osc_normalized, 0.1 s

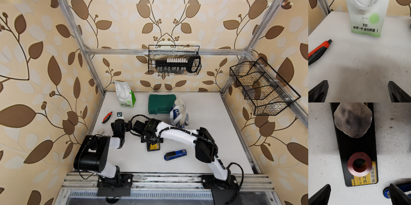R 225 89 101, 25 -2 -97, 0 -100 2, 89. L 367 311 73, 85 14 -51, 16 -99 -2, 94. Camera -117 71 888, 64 1 -77, 1 -100 -1

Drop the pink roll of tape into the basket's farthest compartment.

[0.022, 0.001, -0.068, 0.004, 0.001, -0.006, -0.93, 0.000, 0.000, 0.000, 0.000, 0.000, 0.000, -1.00]
